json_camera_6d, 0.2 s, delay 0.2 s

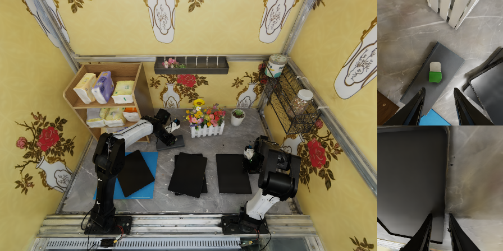R 319 253 912, -12 65 75, 99 9 8, 29. L -110 89 991, 29 43 85, 70 51 -50, 52. Camera 882, -1 -64 -77
{"right": {"position": [0.319, 0.253, 0.912], "rotation": [0.018, -0.755, 0.655, 0.993, 0.093, 0.079], "gripper": 0.029}, "left": {"position": [-0.110, 0.089, 0.991], "rotation": [0.650, -0.745, 0.150, 0.701, 0.512, -0.497], "gripper": 0.052}}

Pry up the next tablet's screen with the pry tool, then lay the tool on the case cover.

{"right": {"position": [0.317, 0.250, 0.914], "rotation": [0.002, -0.763, 0.646, 0.993, 0.079, 0.091], "gripper": 0.030}, "left": {"position": [-0.106, 0.073, 1.004], "rotation": [0.649, -0.754, 0.101, 0.701, 0.542, -0.463], "gripper": 0.052}}
